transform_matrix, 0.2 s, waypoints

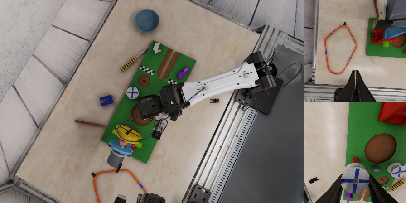R 303 -3 103, -1 7 -100, 99 14 0, 53. L 241 301 195, 41 0 -91, 8 -100 4, 0. Camera 318 72 845, 6 -12 -99, -89 -46 0
right matrix: -0.137 0.991 -0.008 0.303 0.988 0.137 0.071 -0.003 0.071 0.002 -0.997 0.103; gripper: 0.053
left matrix: 0.907 0.079 0.413 0.241 0.088 -0.996 -0.002 0.301 0.411 0.038 -0.911 0.195; gripper: 0.000

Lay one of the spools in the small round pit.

right matrix: -0.129 0.991 -0.022 0.303 0.990 0.131 0.057 -0.004 0.060 -0.014 -0.998 0.096; gripper: 0.038
left matrix: 0.907 0.081 0.413 0.241 0.090 -0.996 -0.003 0.301 0.411 0.039 -0.911 0.195
